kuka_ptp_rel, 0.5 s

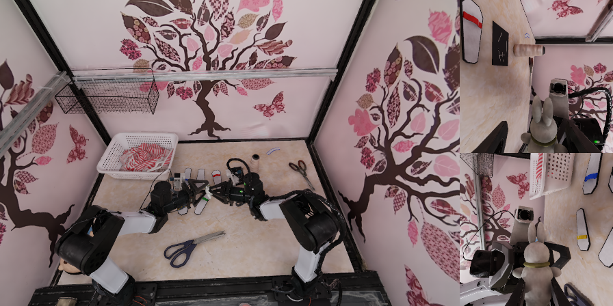R joints 29 103 41 49 -45 76, 321 8 154, 27 95 -16, 5 -17 -98, 24. L joints -27 96 33 49 30 -82, 341 38 148, 53 -82 -20, 8 -19 98, 64. Camera -128 -49 894, 66 -3 -75, -4 -100 0

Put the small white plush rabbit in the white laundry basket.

R: PTP_REL {A1 -0.02, A2 -0.31, A3 -0.06, A4 -0.06, A5 -0.13, A6 0.01}
R: GRIP(13.9)
L: PTP_REL {A1 -0.56, A2 1.56, A3 1.61, A4 -0.54, A5 0.42, A6 0.08}
L: GRIP(64.6)
